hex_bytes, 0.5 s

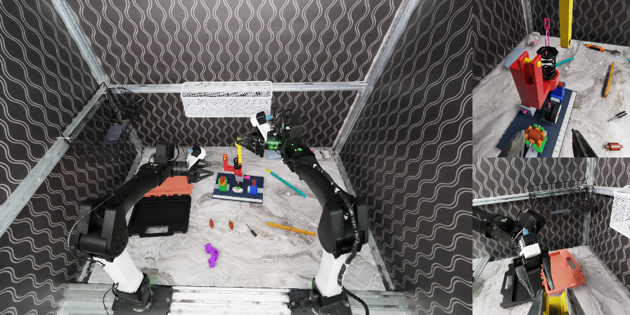R 3 505 524, -98 5 17, 18 9 98, 19. L -127 648 505, 90 36 24, 26 -1 -97, 46. Camera 870, -2 75 66, 100 3 0

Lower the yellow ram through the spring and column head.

78285D86485282B7FDFFF8007CC8317CE815823826
